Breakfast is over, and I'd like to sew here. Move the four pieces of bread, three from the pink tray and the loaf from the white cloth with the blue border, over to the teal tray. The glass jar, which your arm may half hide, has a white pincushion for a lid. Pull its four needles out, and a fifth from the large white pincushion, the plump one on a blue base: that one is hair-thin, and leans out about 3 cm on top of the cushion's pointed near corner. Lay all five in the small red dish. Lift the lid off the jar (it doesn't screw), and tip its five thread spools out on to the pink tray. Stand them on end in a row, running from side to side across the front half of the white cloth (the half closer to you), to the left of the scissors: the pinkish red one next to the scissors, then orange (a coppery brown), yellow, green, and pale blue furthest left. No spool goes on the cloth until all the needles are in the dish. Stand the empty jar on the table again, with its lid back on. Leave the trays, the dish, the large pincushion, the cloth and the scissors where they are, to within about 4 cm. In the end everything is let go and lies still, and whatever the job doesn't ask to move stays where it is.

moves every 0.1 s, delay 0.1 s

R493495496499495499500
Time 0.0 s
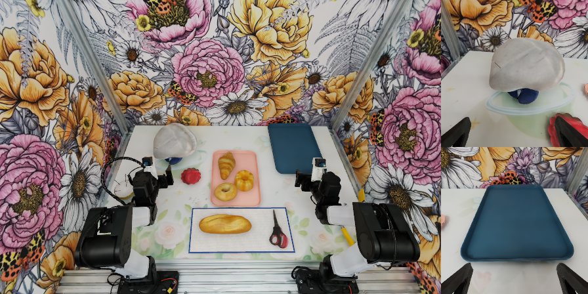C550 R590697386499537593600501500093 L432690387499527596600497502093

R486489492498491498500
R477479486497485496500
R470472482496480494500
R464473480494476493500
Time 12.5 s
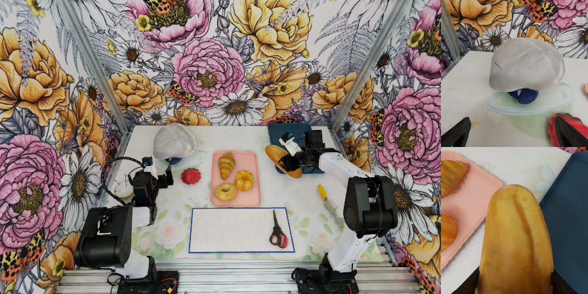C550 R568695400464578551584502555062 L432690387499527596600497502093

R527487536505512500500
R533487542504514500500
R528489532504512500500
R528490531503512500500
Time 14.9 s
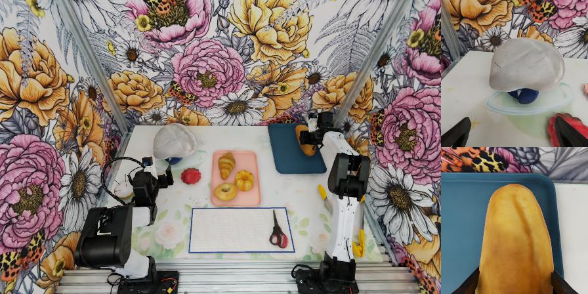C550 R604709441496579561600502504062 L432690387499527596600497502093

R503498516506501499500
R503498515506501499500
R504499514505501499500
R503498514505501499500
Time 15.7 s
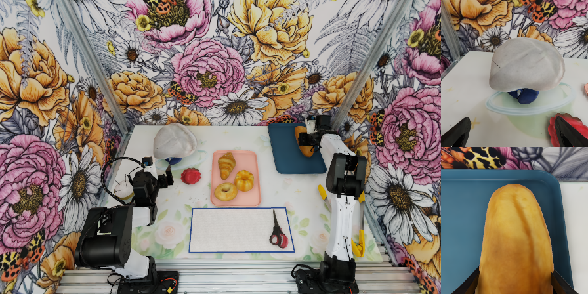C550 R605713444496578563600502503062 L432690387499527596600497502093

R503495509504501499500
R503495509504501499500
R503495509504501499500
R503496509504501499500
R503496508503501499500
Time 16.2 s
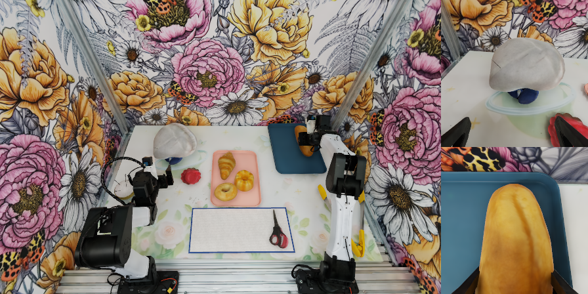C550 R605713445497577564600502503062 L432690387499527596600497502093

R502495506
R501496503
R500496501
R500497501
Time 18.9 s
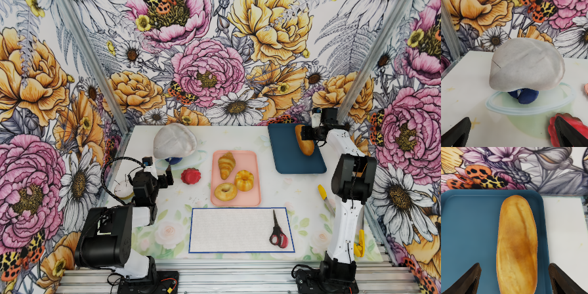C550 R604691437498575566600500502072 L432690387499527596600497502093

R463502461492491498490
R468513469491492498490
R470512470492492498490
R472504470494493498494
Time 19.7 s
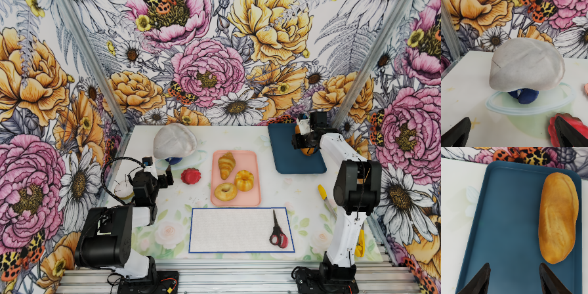C550 R584692421489581558598500518054 L432690387499527596600497502093

R467507463493492497500
R474505470494493498500
R474502470494493498500
R474503469494493497500
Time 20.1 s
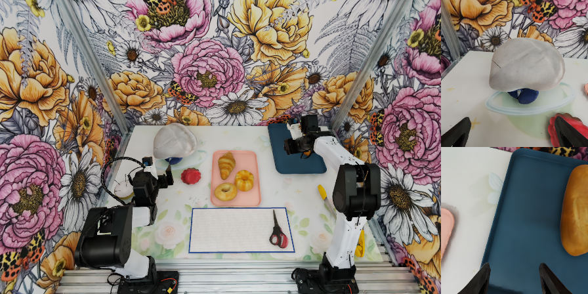C550 R573693414486584553597500526054 L432690387499527596600497502093

R470505463493492497500
R476504468494494497500
R474504468494493497500
R475505467494494497500
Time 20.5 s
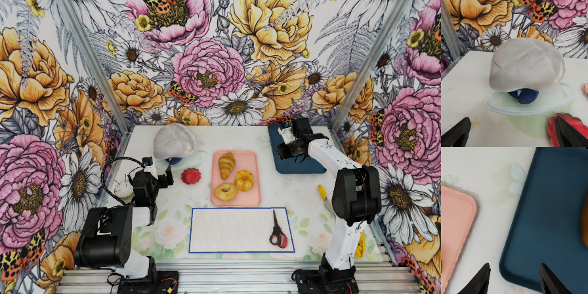C550 R564693406483586549594499533054 L432690387499527596600497502093

R472507463493493497500
R478506468493495498500
R477505468493495498500
R476506467493495497500
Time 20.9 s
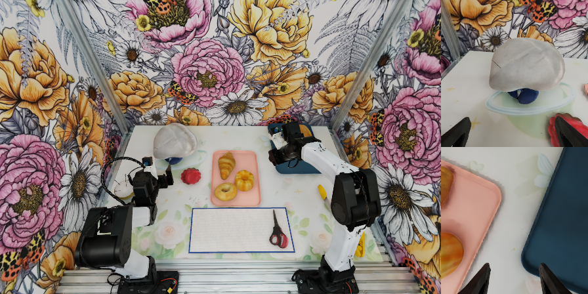C550 R554694399481588544591499541054 L432690387499527596600497502093

R472507462492494497500
R479506467493495497500
R480506467493496498500
R484506469493497498500
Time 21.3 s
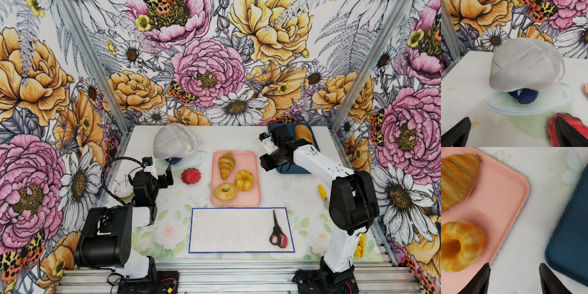C550 R544694391479590538587500549054 L432690387499527596600497502093

R484506469493497497500
R485505471494497497500
R489505474494498497500
R494504478495499498500
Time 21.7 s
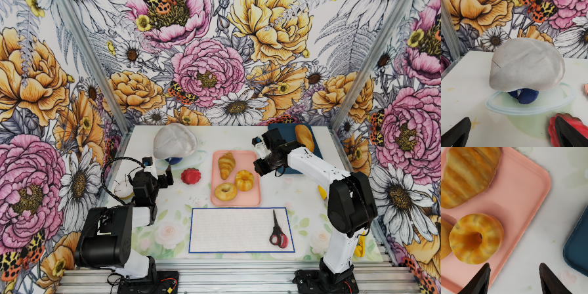C550 R538695386478591534585501552054 L432690387499527596600497502093

R498504481495500498500
R498503482496499498500
R498503482496499498500
R498503483496499498500
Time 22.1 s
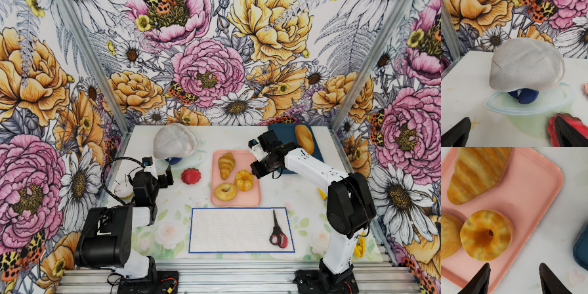C550 R535696383478592532584501554054 L432690387499527596600497502093

R499503483496499498500
R499503483496499498500
R500503485497500498500
R502502487497500498500
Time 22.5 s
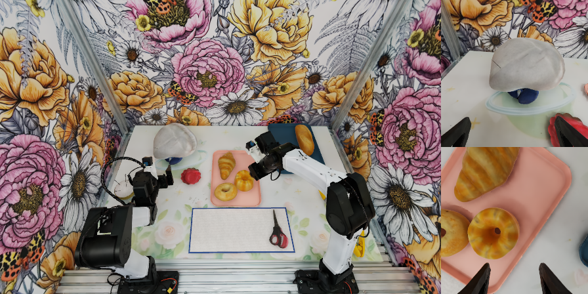C550 R533696381478593531583502555054 L432690387499527596600497502093

R505502489497501498500
R506502490497501498500
R506502490497501498500
R506502490498501498500
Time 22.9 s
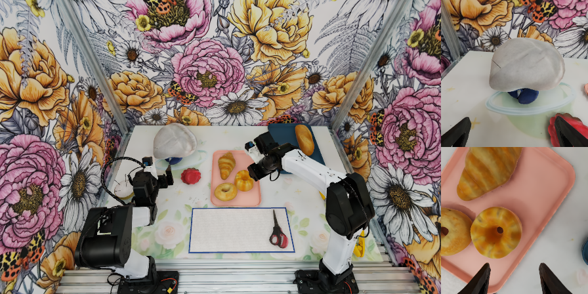C550 R533696381478593530583502555054 L432690387499527596600497502093

R505501491
R503501494
R501501497
R500502498
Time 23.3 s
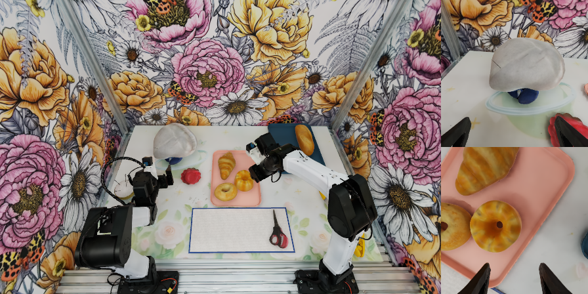C550 R534696379479593529584501555054 L432690387499527596600497502093

R500502499
hold
hold
hold
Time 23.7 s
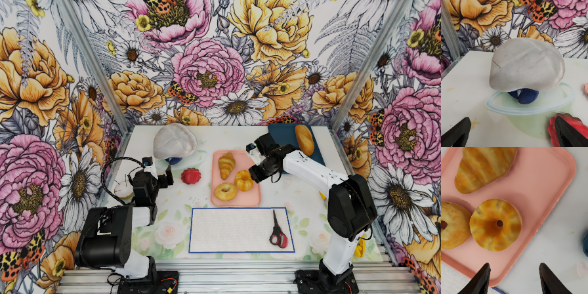C550 R534696378480594529584501555054 L432690387499527596600497502093

R494508508496500498500
R488516516492500495500
R483525522490500494500
R485532521490500493500
R493530510490500494500
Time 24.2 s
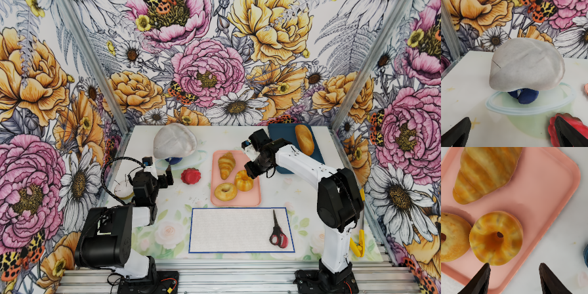C550 R530700384483596523584502555054 L432690387499527596600497502093

R497526505493500496500
R499522504496500498500
R498522504497500498500
R498521504
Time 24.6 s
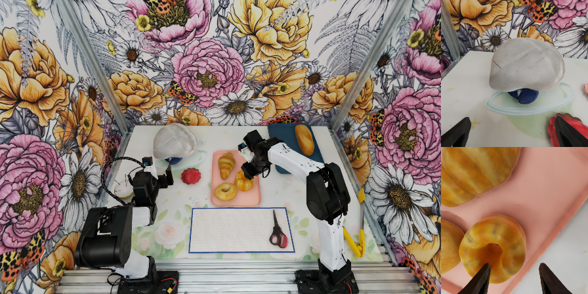C550 R529705385486597519584502555054 L432690387499527596600497502093

R498522504
R498520505
R498521505
R498523504
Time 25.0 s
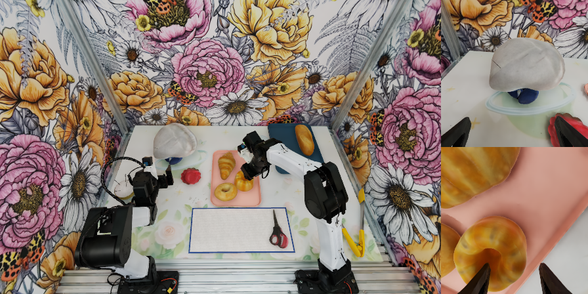C550 R529707386486597519584502555054 L432690387499527596600497502093

R499526502
R499525502
R499521501
R499518502
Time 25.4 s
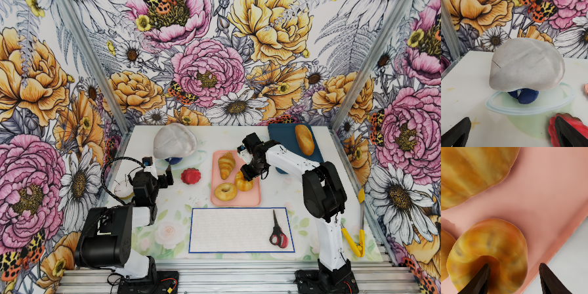C550 R529710386486597518584502555054 L432690387499527596600497502093

R499516502499500499495
R500516501498500499495
R500516500498500499490
R500513500498500499490
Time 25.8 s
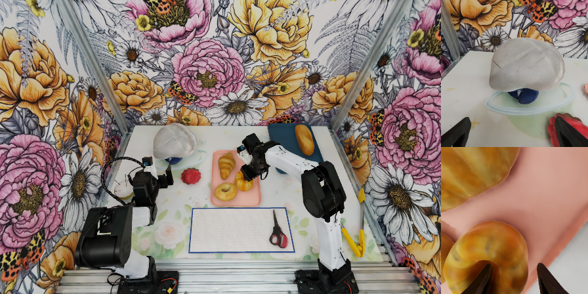C550 R529711386486597518584501555047 L432690387499527596600497502093

R500509500499500499490
R501504500499500500490
R501502500499500500490
R501501499499500500490
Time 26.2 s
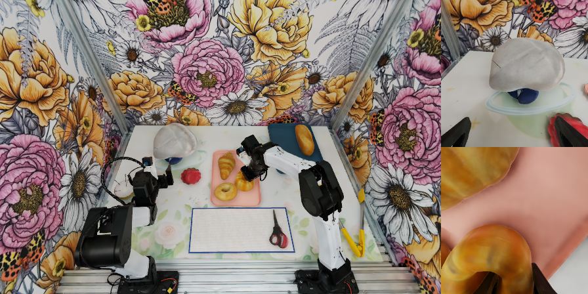C550 R528713386487598518584502555031 L432690387499527596600497502093

R501501499499500500490
R501501499499500500490
R501501499499500500495
R500501499500500500495
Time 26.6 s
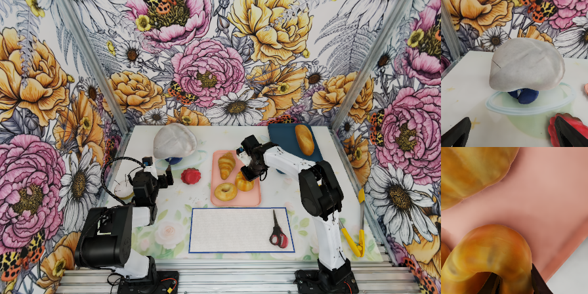C550 R528713386487598518584502555030 L432690387499527596600497502093

R500501499500500500495
R500501499500500500505
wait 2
R501487499
R501473499
R510456501500502500500
R517441506501504501500
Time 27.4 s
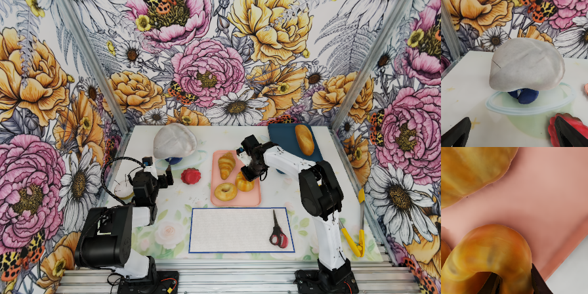C550 R529712385488598515584502555030 L432690387499527596600497502093

R529446511503506501500
R541455514503509502500
R547464512503510501500
R532470509504506502500
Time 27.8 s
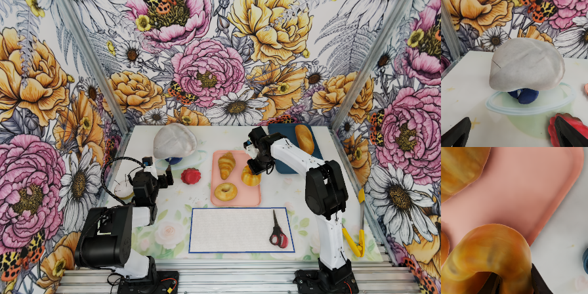C550 R540704389490599514589502546030 L432690387499527596600497502093

R529472509505505502500
R531473510506505502500
R539474511505507501500
R532475510505505501500
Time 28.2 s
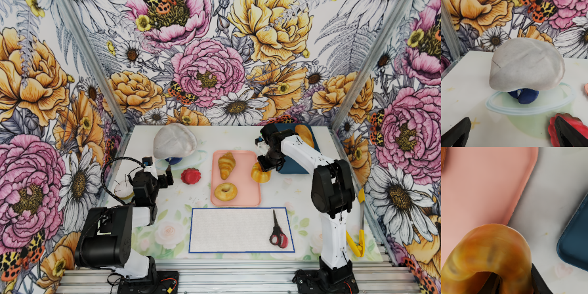C550 R550703391492599514592502539030 L432690387499527596600497502093

R533475511506506501500
R533475511506505501500
R539475512506507501500
R532475510506505501500
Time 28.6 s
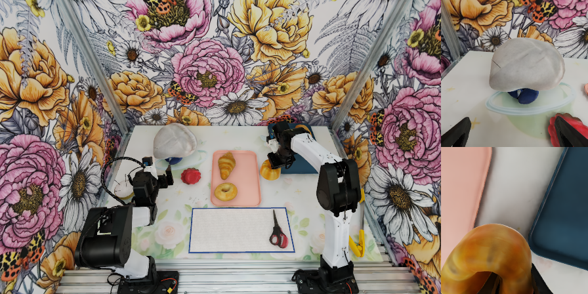C550 R561703394493599515595502531030 L432690387499527596600497502093

R534475511506505501500
R533474511506505501500
R539474514506507501500
R530474513506505501500
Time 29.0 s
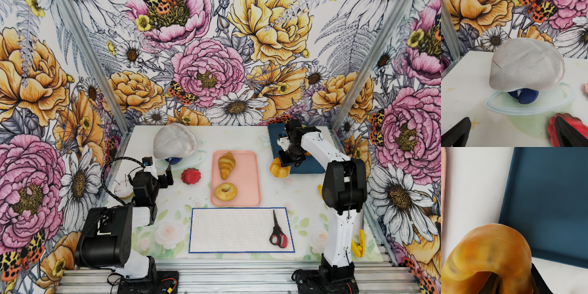C550 R573703396495599515597502522030 L432690387499527596600497502093

R531475515507505501500
R532479515506505501500
R538481516505506501500
R531483514504505501500
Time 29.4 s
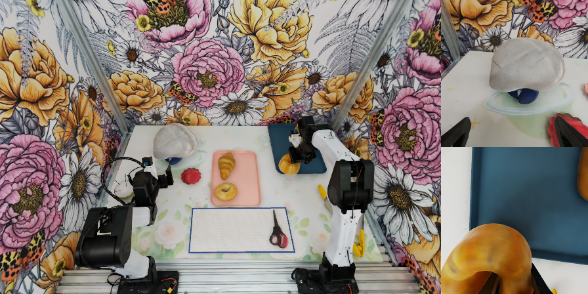C550 R583700399496598518599501514030 L432690387499527596600497502093

R533486514503505500500
R532489512502505500500
R538488514503507500500
R531488511503505500500
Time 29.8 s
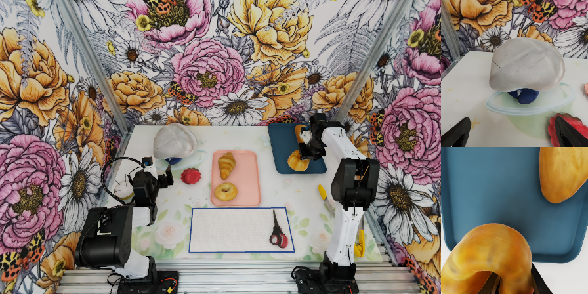C550 R594700403498598519600501506030 L432690387499527596600497502093

R534489511503506500500
R534490512503506500500
R537491514503506500500
R532502510502505500500
